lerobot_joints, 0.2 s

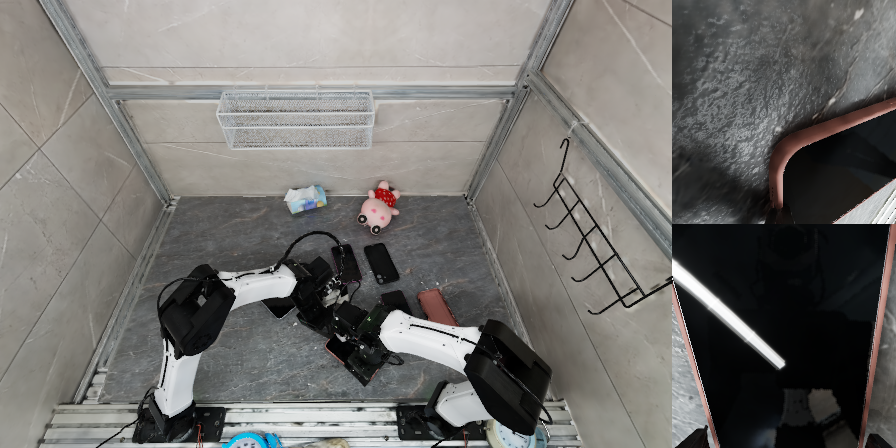R joints 52 81 42 -52 0 6, 127 -146 28, -1 -1 -100, 72 -70 0, 72. L joints -46 119 79 -45 34 -7, 209 -42 19, -36 -43 -83, -53 -64 56, 1. Camera -117 -57 888, 64 -1 -77, -1 -100 0
{"right_j1.pos": 52.1, "right_j2.pos": 81.1, "right_j3.pos": 41.6, "right_j4.pos": -51.6, "right_j5.pos": 0.1, "right_j6.pos": 5.8, "right_grip.pos": 79, "left_j1.pos": -46.0, "left_j2.pos": 119.3, "left_j3.pos": 79.2, "left_j4.pos": -45.0, "left_j5.pos": 33.8, "left_j6.pos": -7.2, "left_grip.pos": 1}

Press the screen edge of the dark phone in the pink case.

{"right_j1.pos": 52.1, "right_j2.pos": 82.2, "right_j3.pos": 40.8, "right_j4.pos": -50.4, "right_j5.pos": 0.2, "right_j6.pos": 5.8, "right_grip.pos": 78, "left_j1.pos": -46.9, "left_j2.pos": 122.5, "left_j3.pos": 78.2, "left_j4.pos": -42.0, "left_j5.pos": 29.9, "left_j6.pos": -7.1, "left_grip.pos": 0}
